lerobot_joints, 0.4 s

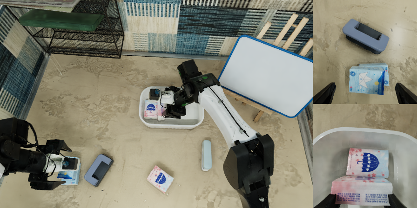R joints 24 145 131 -60 -35 -67, 461 1 50, -4 61 -79, 100 9 1, 63. L joints 17 77 54 -68 22 107, 214 303 98, 7 -37 -93, -100 -2 -7, 91. Camera 145 -3 762, 42 4 -91, 8 -100 -1
{"right_j1.pos": 24.2, "right_j2.pos": 145.2, "right_j3.pos": 131.0, "right_j4.pos": -60.1, "right_j5.pos": -34.9, "right_j6.pos": -66.9, "right_grip.pos": 67, "left_j1.pos": 16.7, "left_j2.pos": 76.8, "left_j3.pos": 53.9, "left_j4.pos": -68.3, "left_j5.pos": 22.2, "left_j6.pos": 106.9, "left_grip.pos": 98}

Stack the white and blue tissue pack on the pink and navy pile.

{"right_j1.pos": 23.8, "right_j2.pos": 143.5, "right_j3.pos": 141.2, "right_j4.pos": -72.8, "right_j5.pos": -34.7, "right_j6.pos": -67.5, "right_grip.pos": 23, "left_j1.pos": 16.7, "left_j2.pos": 76.8, "left_j3.pos": 53.9, "left_j4.pos": -68.3, "left_j5.pos": 22.2, "left_j6.pos": 106.9, "left_grip.pos": 98}
